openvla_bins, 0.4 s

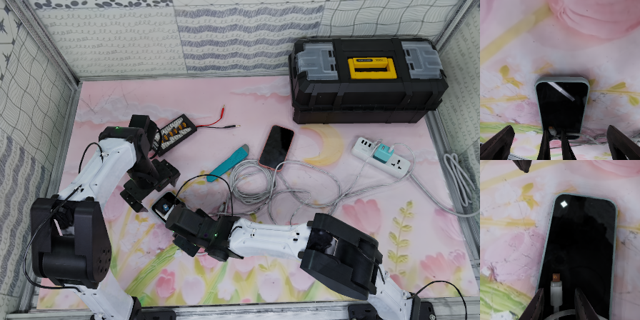R -148 179 913, -49 6 87, 55 -75 36, 27. L -211 92 902, 11 54 84, 69 -65 33, 88. Camera 921, -1 -44 -90

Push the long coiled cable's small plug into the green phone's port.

128 130 127 126 127 127 0 128 128 128 128 128 128 255
